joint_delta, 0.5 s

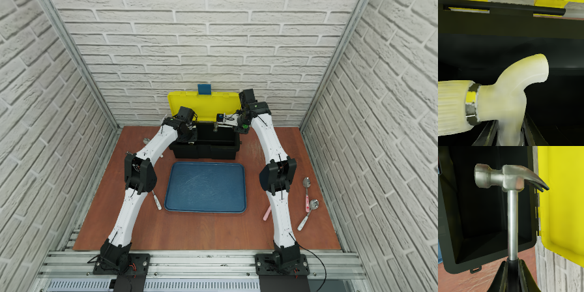R joints 15 137 151 -71 -8 -71, 545 -141 213, 47 28 -84, 88 -11 46, 14. L joints -22 147 144 -58 -4 -21, 564 84 99, 46 -13 -88, -4 -99 12, 23. Camera -121 -58 895, 62 -1 -78, 0 -100 1

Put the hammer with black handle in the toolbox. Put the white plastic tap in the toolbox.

R500500502500500500486 L500499499500500500520
